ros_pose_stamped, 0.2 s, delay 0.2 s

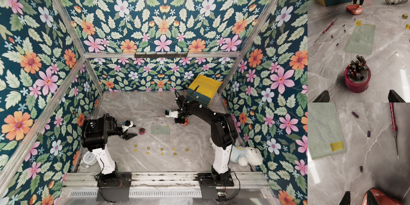R 378 -106 69, 11 23 -97, 97 -22 6, 20. L 307 206 55, 19 -92 -35, -98 -21 1, 71. Camera -113 62 906, 63 0 -78, 0 -100 -1
right_pose: {position: {x: 0.3775, y: -0.1063, z: 0.0690}, orientation: {x: -0.772, y: -0.622, z: -0.118, w: 0.055}}
right_gripper: {position: 0.0198}
left_pose: {position: {x: 0.3073, y: 0.2059, z: 0.0547}, orientation: {x: 0.640, y: -0.515, z: 0.441, w: 0.362}}
left_gripper: {position: 0.0705}

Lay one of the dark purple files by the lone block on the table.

right_pose: {position: {x: 0.3861, y: -0.1000, z: 0.0502}, orientation: {x: -0.716, y: -0.686, z: -0.097, w: 0.083}}
right_gripper: {position: 0.0193}
left_pose: {position: {x: 0.3073, y: 0.2058, z: 0.0549}, orientation: {x: 0.640, y: -0.515, z: 0.441, w: 0.362}}
left_gripper: {position: 0.0702}
